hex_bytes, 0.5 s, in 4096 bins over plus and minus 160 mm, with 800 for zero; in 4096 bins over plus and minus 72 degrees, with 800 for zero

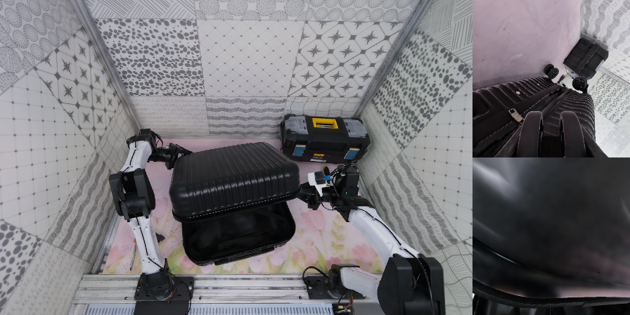R 197 640 365, -99 8 13, 12 -4 99, 0. L -200 728 576, 84 48 25, 27 -77 58, 45. Camera 887, 1 78 62, 100 -1 0

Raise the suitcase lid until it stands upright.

87584B806800800800FFF8107D57DC8348117C5160
